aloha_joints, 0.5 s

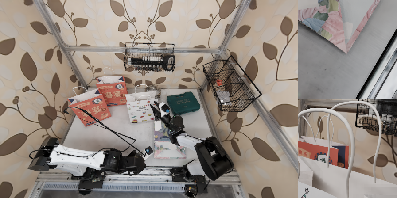R joints 26 81 27 69 -15 -3, 338 -88 279, 72 64 25, 64 -76 10, 27. L joints -91 77 54 -36 -20 -27, 53 -33 137, 32 -50 -80, -85 -53 -1, 0. Camera -118 -60 891, 63 0 -77, 1 -100 0
[-1.597, 1.352, 0.935, -0.622, -0.348, -0.477, 0.00, 0.461, 1.417, 0.466, 1.206, -0.254, -0.046, 0.29]

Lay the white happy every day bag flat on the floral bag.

[-1.597, 1.352, 0.935, -0.622, -0.348, -0.477, 0.00, 0.506, 1.580, 0.699, 1.123, -0.210, -0.056, 0.30]
